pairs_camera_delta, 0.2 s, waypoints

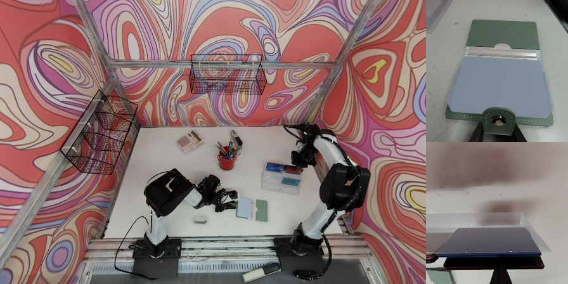R 422 129 877, -1 64 77, 98 15 -12, 0. L 105 316 873, 85 39 34, -9 76 -65, 21. Camera 888, 1 -63 -77

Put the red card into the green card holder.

R: position x=-3 y=+12 z=-7 rotation rx=-2.8 ry=-0.3 rz=+0.2 | L: position x=+0 y=+0 z=+0 grip=-7
